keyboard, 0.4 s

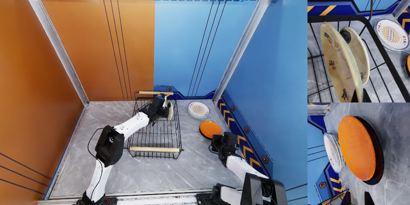R 402 759 436, 11 58 80, -13 81 -57, 15. L 93 674 590, 49 59 64, 87 -29 -39, 5. Camera 852, 1 71 70, 100 -1 0

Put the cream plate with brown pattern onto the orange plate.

R> a44 r95 s14 i1 q11 l1 z8 L> a25 r43 s34 i14 e16 j14 x5
